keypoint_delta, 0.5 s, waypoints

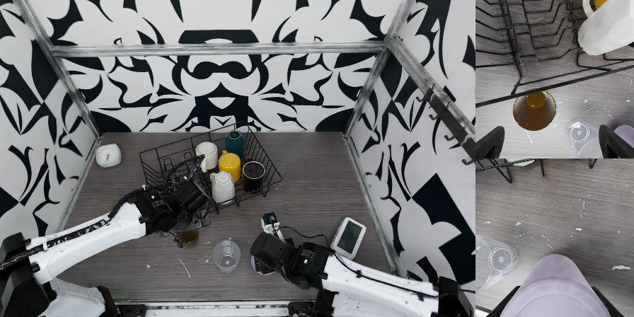R 91 775 280, -18 83 52, 96 4 27, 72. L -144 728 352, 8 91 41, 97 -16 18, 93. Camera 889, 0 78 63, 100 0 0

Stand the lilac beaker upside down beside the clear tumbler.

R499512499548501518471494494 L504512508463526490456488468
